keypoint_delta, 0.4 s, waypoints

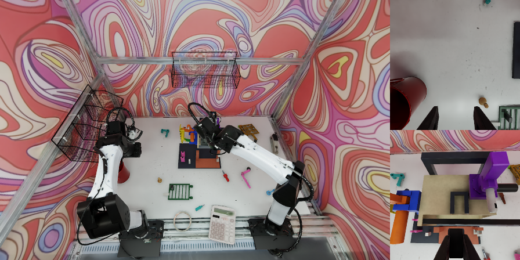R 78 616 477, -2 70 71, 100 2 0, 13. L -292 690 426, 4 91 41, 100 -5 2, 38. Camera 890, 1 77 64, 100 -1 0

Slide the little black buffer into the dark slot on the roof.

R499502503517501500491499500 L500500500504499501495500500
